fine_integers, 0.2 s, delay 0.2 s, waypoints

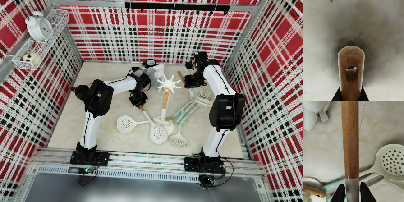R 409 -221 165, 26 22 -94, 32 -94 -13, 20. L 345 66 16, -3 -8 -100, 55 -84 5, 20. Camera -196 -35 885, 56 3 -83, 6 -100 1
40858,-22128,16458,-28900,-4527,-4437,1996,34518,6569,1551,29470,8770,-768,2014

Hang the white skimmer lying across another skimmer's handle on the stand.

40930,-22123,16482,-28823,-4638,-4392,0,30291,10328,7551,30113,5164,174,0
